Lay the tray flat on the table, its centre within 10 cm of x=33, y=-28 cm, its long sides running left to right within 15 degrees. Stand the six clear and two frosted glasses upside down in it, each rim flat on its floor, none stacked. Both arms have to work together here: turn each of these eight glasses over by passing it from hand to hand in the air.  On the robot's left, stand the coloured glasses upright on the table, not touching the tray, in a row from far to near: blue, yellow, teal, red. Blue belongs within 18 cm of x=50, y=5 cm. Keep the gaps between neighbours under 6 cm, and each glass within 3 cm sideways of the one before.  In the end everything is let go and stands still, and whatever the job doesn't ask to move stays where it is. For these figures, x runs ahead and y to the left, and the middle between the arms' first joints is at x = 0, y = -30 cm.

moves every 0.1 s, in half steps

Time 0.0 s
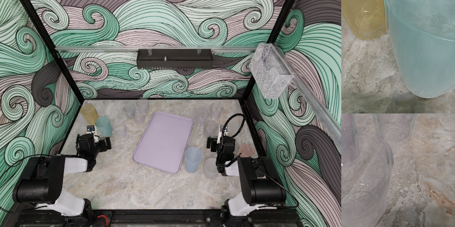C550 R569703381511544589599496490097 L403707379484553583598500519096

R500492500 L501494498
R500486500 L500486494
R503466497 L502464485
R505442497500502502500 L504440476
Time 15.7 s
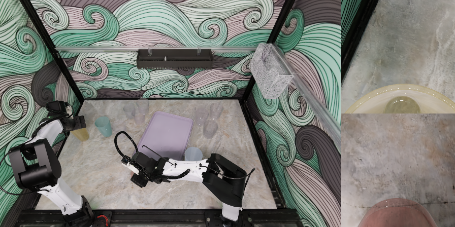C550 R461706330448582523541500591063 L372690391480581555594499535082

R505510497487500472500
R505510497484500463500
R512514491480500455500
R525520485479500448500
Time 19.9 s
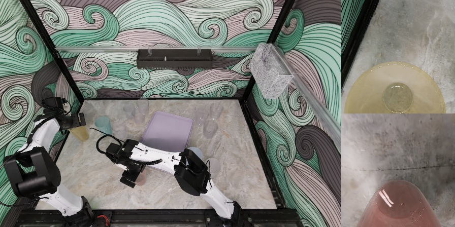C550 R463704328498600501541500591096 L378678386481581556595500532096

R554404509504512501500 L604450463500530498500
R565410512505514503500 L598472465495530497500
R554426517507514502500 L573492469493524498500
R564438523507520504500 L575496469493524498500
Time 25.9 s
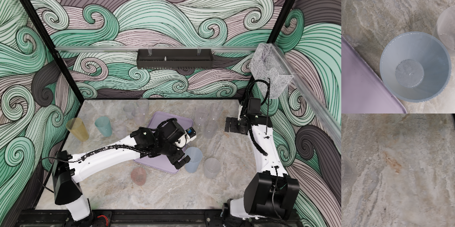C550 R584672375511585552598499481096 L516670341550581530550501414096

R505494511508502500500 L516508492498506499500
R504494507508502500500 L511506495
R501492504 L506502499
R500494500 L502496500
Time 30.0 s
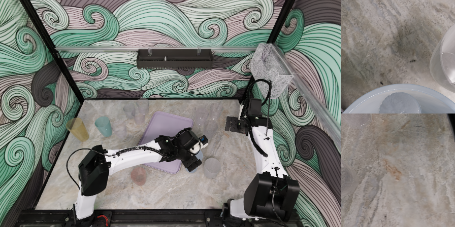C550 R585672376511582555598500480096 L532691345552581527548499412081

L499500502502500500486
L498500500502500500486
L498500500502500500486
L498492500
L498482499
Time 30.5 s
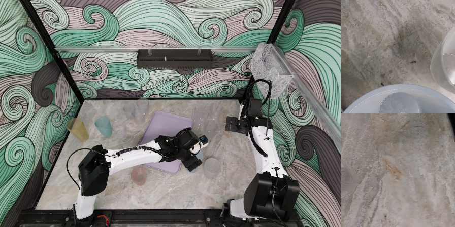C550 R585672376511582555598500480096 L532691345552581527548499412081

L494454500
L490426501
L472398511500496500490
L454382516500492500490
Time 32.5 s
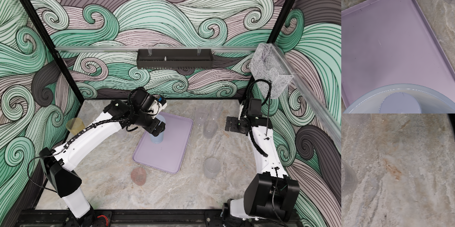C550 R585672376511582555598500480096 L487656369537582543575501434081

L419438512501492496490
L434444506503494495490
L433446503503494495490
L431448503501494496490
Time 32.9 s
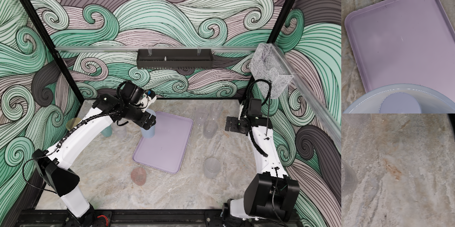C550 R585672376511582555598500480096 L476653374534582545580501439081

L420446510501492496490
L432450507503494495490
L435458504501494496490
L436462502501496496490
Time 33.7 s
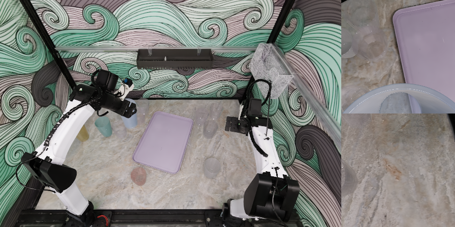C550 R585672376511582555598500480096 L453645383527581552588501452081

L428478516499492496490
L441482513500494498490
L446492514498496499490
L444498516495496497490
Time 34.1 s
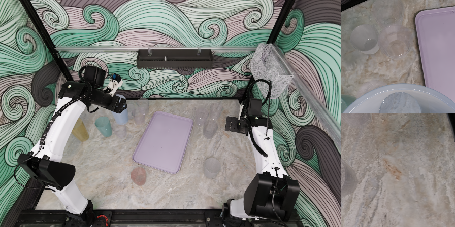C550 R585672376511583555598500480096 L442644387523581554591502459081

L432498523497494497490
L443496519497494497490
L446498516497494497490
L449498517499496496490
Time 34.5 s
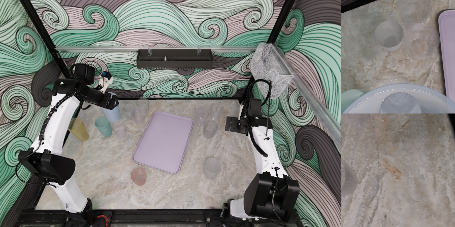C550 R585672376511583555598500480096 L431645393519581555594502466081

L436500522499494494490
L447500518499494496490
L447502520499494496490
L450502521501496496490
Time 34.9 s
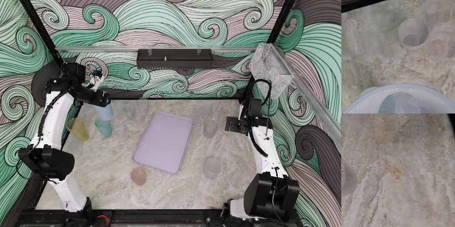C550 R585672376511583555598500480096 L420647397515582556596501473081

L437502528501492496490
L446500522501494496490
L446504524501494496490
L449506525503494495490
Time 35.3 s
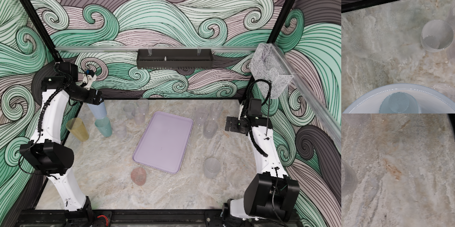C550 R585672376511583555598500480096 L409649401511582556598501480081

L436506531503492495490
L447502526503494497490
L448504530505494497490
L447506528505494497490
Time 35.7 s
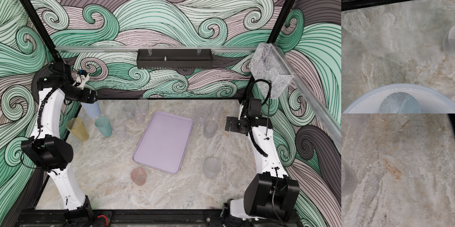C550 R585672376511583555598500480096 L399653405507583556599500487081

L437506535507492496490
L446502530507494496490
L446504530505494497490
L446506532505494497490
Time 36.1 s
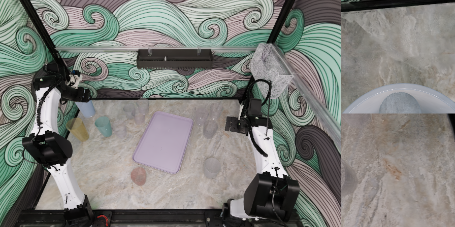C550 R585672376511583555598500480096 L388656411503582557600501495081

L437510537505492497490
L450512521501494496490
L454530516499494496490
L462540512499494496490
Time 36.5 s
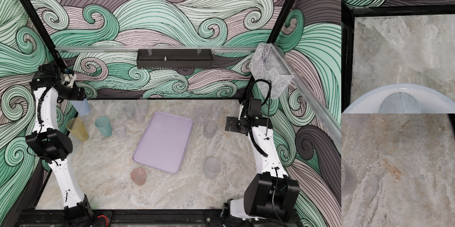C550 R585672376511583555598500480096 L379659416499581558600501500081

L462542514501494496490
L467554515503496497490
L473560517508496498490
L483562513508498498490
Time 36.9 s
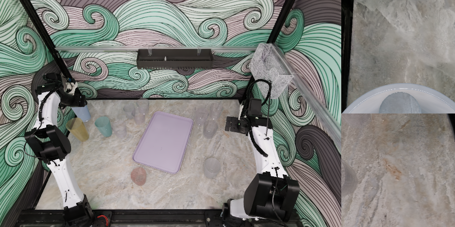C550 R585672376511583555598500480096 L374678416500586551600499503081

L491532513515500500490
L492492517524500504490
L492474517526500504490
L493462512524500504490
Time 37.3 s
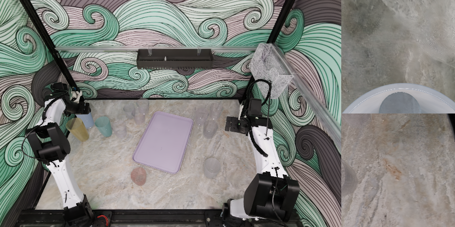C550 R585672376511583555598500480096 L374690417500586551600499503081

L493462512519500503490
L494466508517500502490
L497472503515500500490
L498478499512500499490
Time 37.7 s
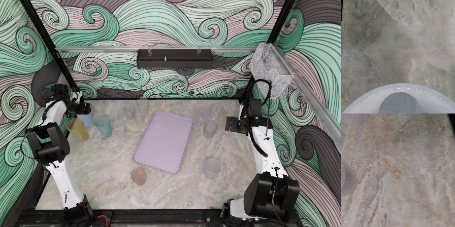C550 R585672376511583555598500480096 L373691418498583556600500503081

L499482496508500500490
L499484496506500499490
L499490494
L500496492
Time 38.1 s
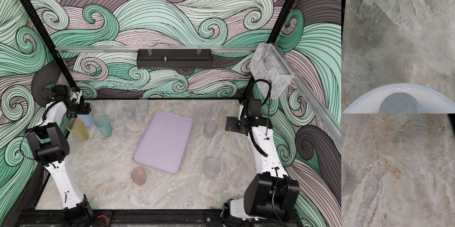C550 R585672376511583555598500480096 L373691419498581558600501503081

L499500490
L501500487
L501500487
L501500487
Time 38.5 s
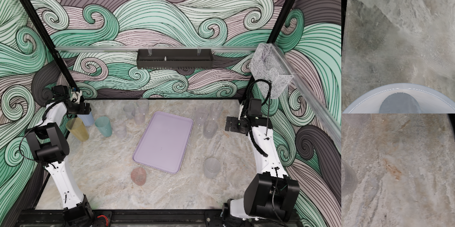C550 R585672376511583555598500480096 L373691419497581559600501504081

L501500487
L501500487
L501500487
L501500487
L501500487
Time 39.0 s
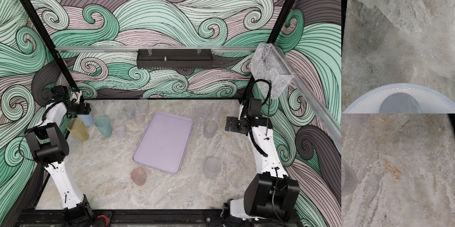C550 R585672376511583555598500480096 L373691419498580560600500503081

L501500489
L501500489
L504500491
L504500491
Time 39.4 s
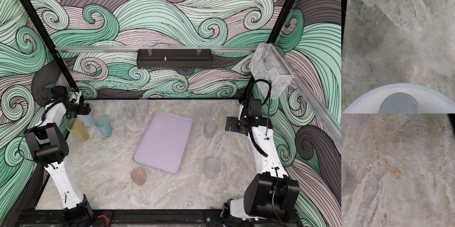C550 R585672376511583555598500480096 L373691419498581559600500504081

L502500493
L503500495
hold
hold
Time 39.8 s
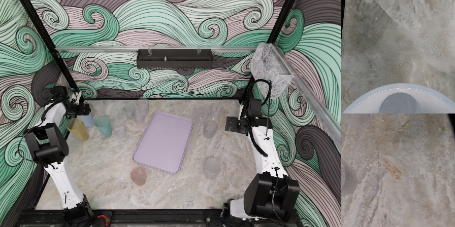C550 R585672376511583555598500480096 L373691418499581558600499504081

hold
hold
hold
L500498502500500500516
L500498502500500500516
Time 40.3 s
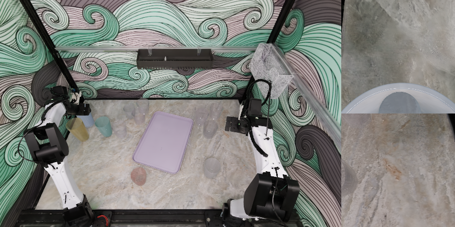C550 R585672376511583555598500480096 L373691418499581558600499504084

L500498502502500500513
L498494509
L497492511507500502500
L497488513507500502500
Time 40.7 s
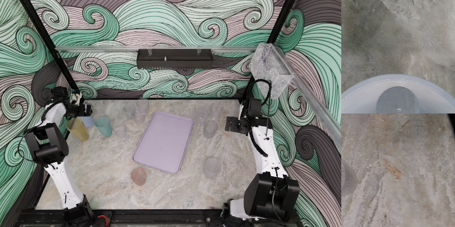C550 R585672376511583555598500480096 L373692416499583556600498504096

L496480509507502502500
L497474505507500502500
L499450496
L499426488
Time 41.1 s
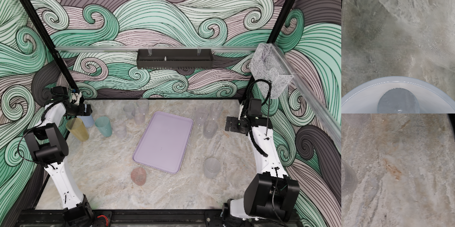C550 R585672376511583555598500480096 L373690416499582557600499504096

L511406468504504501500
L519396452504508501500
L535416435502514500500
L550442428500518500500
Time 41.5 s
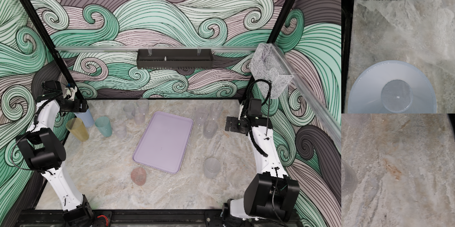C550 R585672376511583555598500480096 L375676412498580560600500502096

L555478431495518497500
L561502433493522496500
L566508436493524498500
L574508432495526497500
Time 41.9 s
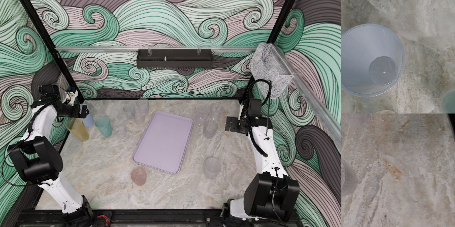C550 R585672376511583555598500480096 L382673398503581559600500495096

L578498433498528499500
L578494435500528498500
L576496435500528498500
L576504433497528497500
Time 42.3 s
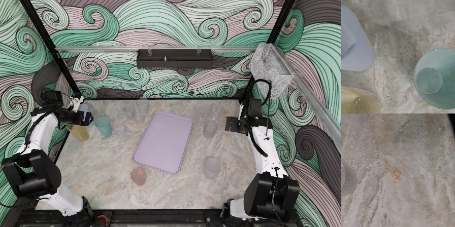C550 R585672376511583555598500480096 L393671387509580559599501484096

L576508433497528497500
L576510431497528497500
L577514431497528497500
L577514429495526497500
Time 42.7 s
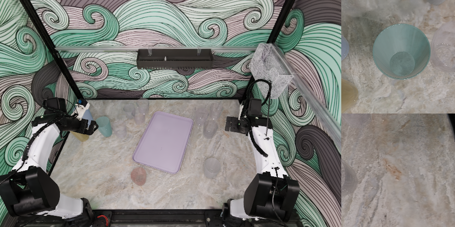C550 R585672376511583555598500480096 L403671376515580558596502473096

L575516429495526497500
L554514453495520495500
L552518452493520496500
L557520448493522496500
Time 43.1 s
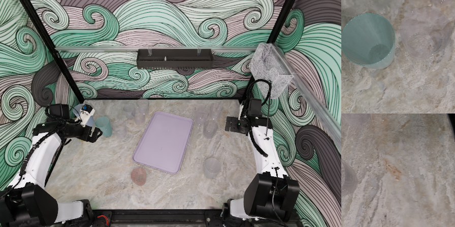C550 R585672376511583555598500480096 L411671368520580557593502465096

L571526430493524496500
L555518447493520496500
L553518447495520495500
L557524447493520496500
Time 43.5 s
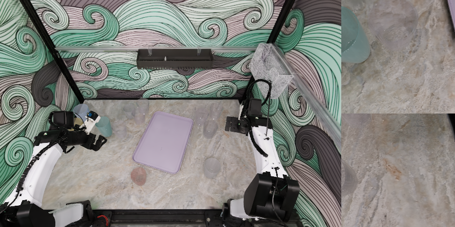C550 R585672376511583555598500480096 L418672359525579555590502457096

L567532431491524496500
L553520449493518498500
L547520451493516498500
L550528446491516498500
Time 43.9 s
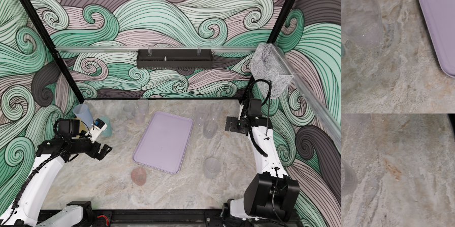C550 R585672376511583555598500480096 L427673351531579553585503447096

L560536433489518499500
L541528450489512499500
L537528451489510499500
L541532448488510501500
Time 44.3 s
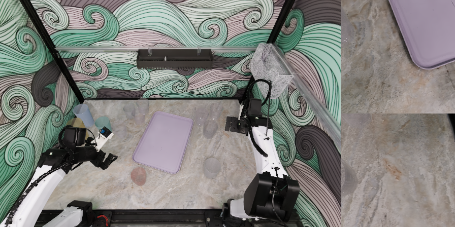C550 R585672376511583555598500480096 L435676343537578550579502439096

L553538433488514501500
L537528451490508502500
L532530455490506502500
L535534452490506502500
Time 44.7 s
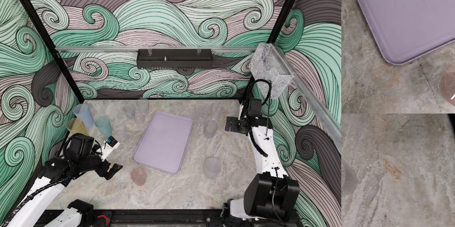C550 R585672376511583555598500480096 L443678333542578547573501432096

L545538441491510504500
L533530459491504504500
L524524471493500504500
L519522477495498503500
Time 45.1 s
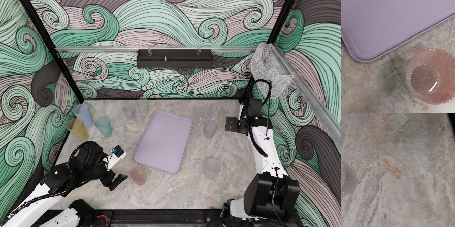C550 R585672376511583555598500480096 L449681325545579542568500426096

L520526474495500503500
L521520478497500503500
L517516487497498503500
L513514495
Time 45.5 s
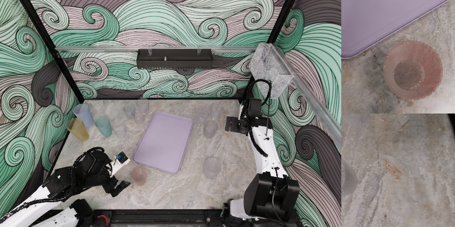C550 R585672376511583555598500480096 L453683320547580539565499424096

L512512497
L512512497499498502500
L513512495
L513512495
